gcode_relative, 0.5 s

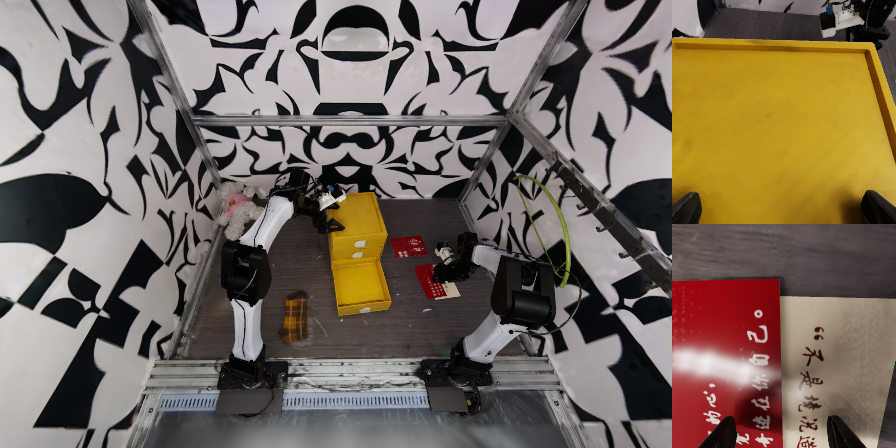R 312 -348 18, 15 13 -98, 15 -98 -11, 49. L 438 49 235, 13 -83 -55, -99 -15 0, 89. Camera -127 76 894, 63 -2 -78, -1 -100 2

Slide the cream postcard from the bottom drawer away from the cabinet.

T1 G91 G1 X5.4 Y14.8 Z1.2 A0.0 B0.0 C0.0 S49.9
T2 G91 G1 X0.0 Y0.0 Z0.2 A0.0 B0.0 C0.0 S89.6
